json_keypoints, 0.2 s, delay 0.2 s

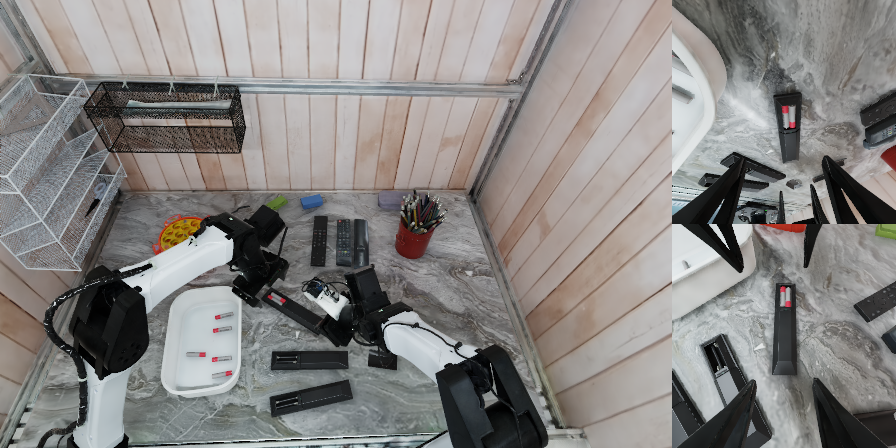R 300 -92 73, 34 56 -75, 86 -50 1, 59. L 359 44 88, 5 -20 -98, 81 -56 15, 80. Camera -86 -97 879, 64 -1 -77, 2 -100 3
{"right": {"points": [259.0, -159.3, 163.5, 265.6, -71.9, 72.6, 333.6, -111.5, 73.5]}, "left": {"points": [353.0, 67.3, 205.2, 399.6, 15.8, 95.3, 318.2, 71.8, 80.1]}}

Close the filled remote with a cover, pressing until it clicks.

{"right": {"points": [247.3, -187.9, 184.8, 242.8, -117.4, 79.9, 314.7, -152.0, 84.0]}, "left": {"points": [347.8, 99.4, 199.5, 387.0, 2.4, 121.9, 319.4, 63.7, 77.5]}}
